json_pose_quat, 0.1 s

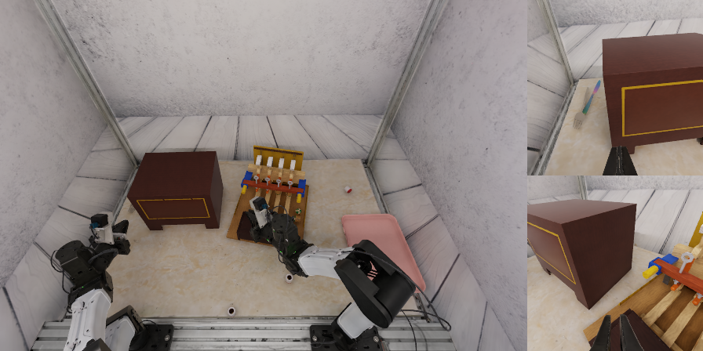R 334 -19 172, 73 65 -21, 66 -75 -4, 9. L 282 379 190, 98 -7 -19, -8 -100 -3, 0. Camera -129 -73 881, 67 1 -74, 0 -100 -1
{"right": {"position": [0.334, -0.019, 0.172], "rotation": [0.233, -0.731, -0.261, -0.585], "gripper": 0.009}, "left": {"position": [0.282, 0.379, 0.190], "rotation": [0.013, 0.772, -0.038, 0.634], "gripper": 0.000}}

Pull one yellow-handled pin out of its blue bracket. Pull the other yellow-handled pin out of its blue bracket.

{"right": {"position": [0.332, -0.044, 0.175], "rotation": [0.197, -0.758, -0.211, -0.586], "gripper": 0.020}, "left": {"position": [0.273, 0.344, 0.177], "rotation": [0.022, 0.789, -0.032, 0.613]}}
